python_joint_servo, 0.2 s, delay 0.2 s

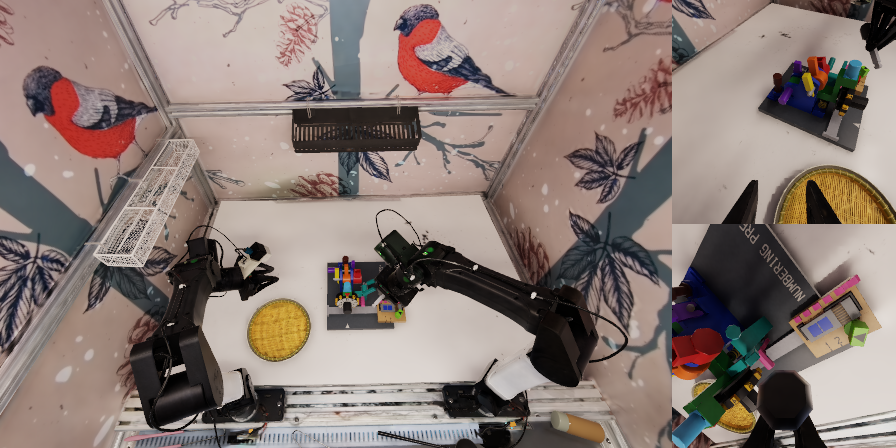R joints 43 89 70 -54 -4 86, 240 -65 141, 15 26 -95, -65 -70 -29, 9. L joints 17 77 53 -50 58 72, 284 242 184, 38 -77 -52, -90 -44 0, 32. Camera -119 63 883, 64 0 -77, -2 -100 -1
right.servo_j([0.749, 1.559, 1.226, -0.934, -0.076, 1.495])
right.gripper.move(0.009)
left.servo_j([0.289, 1.350, 0.921, -0.877, 1.014, 1.264])
left.gripper.move(0.032)

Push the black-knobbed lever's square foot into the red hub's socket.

right.servo_j([0.800, 1.719, 1.496, -1.005, 0.160, 1.206])
right.gripper.move(0.000)
